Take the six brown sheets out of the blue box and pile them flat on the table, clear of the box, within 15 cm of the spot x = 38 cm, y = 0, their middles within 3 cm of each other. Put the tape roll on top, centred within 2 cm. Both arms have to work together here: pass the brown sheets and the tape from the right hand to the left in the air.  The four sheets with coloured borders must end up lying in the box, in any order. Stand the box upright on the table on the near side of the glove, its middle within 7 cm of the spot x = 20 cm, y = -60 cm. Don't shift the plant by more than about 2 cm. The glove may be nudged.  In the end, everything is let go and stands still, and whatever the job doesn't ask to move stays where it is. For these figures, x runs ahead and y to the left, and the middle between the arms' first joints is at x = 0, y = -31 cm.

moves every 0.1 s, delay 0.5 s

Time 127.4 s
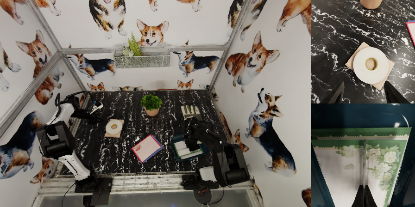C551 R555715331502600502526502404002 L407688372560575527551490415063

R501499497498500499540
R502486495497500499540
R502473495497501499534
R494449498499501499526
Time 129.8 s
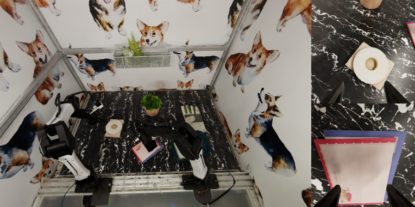C551 R487714333502600502562500422074 L407688372560575527551490415063

R501521498
R501521498
R501521498
R501521498
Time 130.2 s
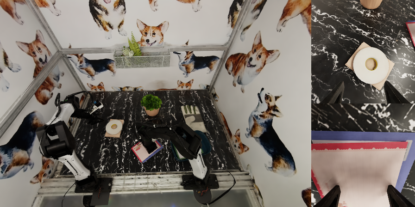C551 R487719333501600502562501422074 L407688372560575527551490415063

R501521498
R501521498
R501521498
R502519498499502498460
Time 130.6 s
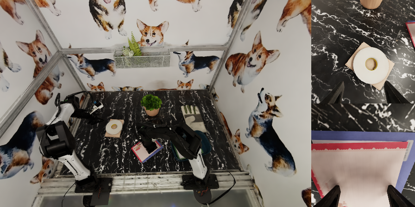C551 R487719333501600503562501422074 L407688372560575527551490415063

R502517498499502498460
R502517498499502497460
R503517498498502497465
R504517497498502497474
R507517493496501495495
R511505491495501494500
R512493490495501493500
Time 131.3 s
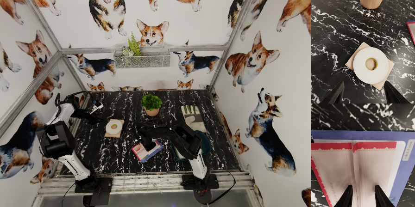C551 R487719333500600503562502422031 L407688372560575527551490415063

R515468490495502493500
R517442490495503494498
R532432494498506498498
R551430496500509501499
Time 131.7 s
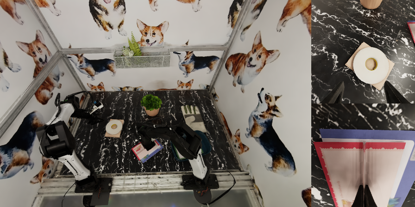C551 R485719334499600505562505422002 L407688372560575527551490415063

R575447494499512500499
R589468493498514498498
R592485490496513497498
R589490490496511498499
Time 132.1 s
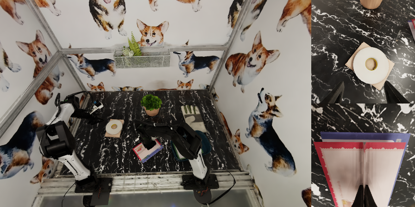C551 R488712333504600502562499422002 L407688372560575527551490415063

R585490492498510500498
R583491493499509501499
R576501494500508501499
R570509495500508502499
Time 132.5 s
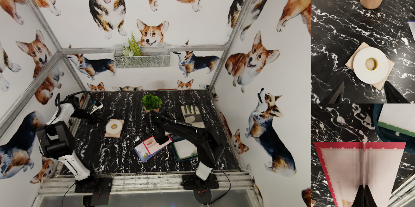C551 R510696334502600504550502414002 L407688372560575527551490415063

R544526497500504502499
R521537502502501502498
R501541504503497503498
R497539508505498503498
